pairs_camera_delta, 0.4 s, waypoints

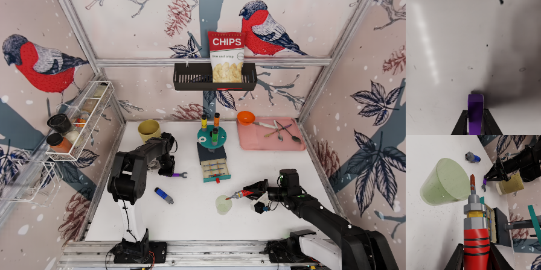R 191 246 814, -86 7 50, -20 -96 -21, 26. L -168 199 966, 8 66 74, 1 -75 66, 16. Camera 885, 0 -65 -76

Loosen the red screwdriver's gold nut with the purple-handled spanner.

R: position x=+0 y=+0 z=+0 rotation rx=+0.3 ry=+0.3 rz=+0.2 grip=-26 | L: position x=-2 y=+1 z=+2 rotation rx=+0.5 ry=-0.1 rz=+0.1 grip=+11
